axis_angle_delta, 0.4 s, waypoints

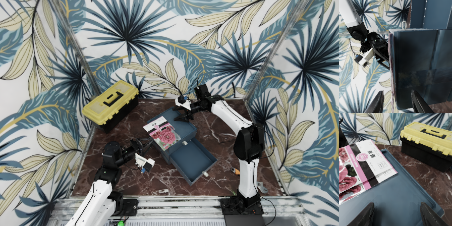R 409 15 236, -4 90 -44, 100 7 5, 68. L 240 141 232, 58 -80 -13, -8 11 -99, 37. Camera -114 62 894, 63 -2 -78, -1 -100 1

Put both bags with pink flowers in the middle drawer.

right position: -0.1 -0.1 -1.7; rotation: -0.67 0.69 -0.27 3.7; gripper: 6.8
left position: 2.1 -1.7 0.5; rotation: -0.36 -0.45 0.82 2.7; gripper: 3.2
